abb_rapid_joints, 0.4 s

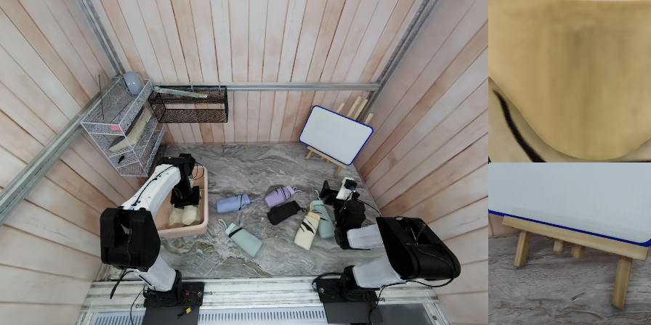R joints -3 90 11 74 10 2, 364 -351 129, 97 -23 -9, -23 -97 -2, 85. L joints -5 98 79 -76 1 -13, 286 275 112, -9 1 -100, 12 -99 -2, 37. Camera -49 62 800, 63 -1 -77, -2 -100 0
T_ROB_R: MoveAbsJ [-2.8,90.2,11.1,74.1,10.4,1.7], vmax, fine, tool0;
T_ROB_R: g_MoveTo 85.0;
T_ROB_L: MoveAbsJ [-5.2,97.5,78.9,-75.6,0.5,-12.8], vmax, fine, tool0;
T_ROB_L: g_MoveTo 37.1;

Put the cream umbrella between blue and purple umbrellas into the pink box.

T_ROB_L: MoveAbsJ [-4.6,97.1,68.9,-61.5,0.7,-11.7], vmax, fine, tool0;
T_ROB_L: g_MoveTo 0.0;
